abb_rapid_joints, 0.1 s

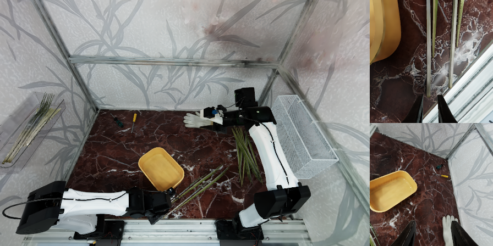R joints 8 89 103 -65 -50 -75, 337 -130 370, 29 81 -50, 90 -5 44, 44. L joints -77 79 40 -36 -7 -24, 76 58 48, 16 -21 -96, -78 -62 0, 20. Camera -109 -39 895, 64 -2 -77, 0 -100 3
T_ROB_R: MoveAbsJ [7.8,89.5,102.8,-64.5,-49.7,-74.7], vmax, fine, tool0;
T_ROB_R: g_MoveTo 44.3;
T_ROB_L: MoveAbsJ [-76.9,79.0,39.7,-36.4,-7.0,-24.5], vmax, fine, tool0;
T_ROB_L: g_MoveTo 20.4;

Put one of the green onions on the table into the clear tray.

T_ROB_R: MoveAbsJ [7.8,89.5,102.8,-64.5,-49.6,-74.7], vmax, fine, tool0;
T_ROB_R: g_MoveTo 45.3;
T_ROB_L: MoveAbsJ [-76.5,81.8,37.9,-32.5,-7.0,-24.0], vmax, fine, tool0;
T_ROB_L: g_MoveTo 20.7;
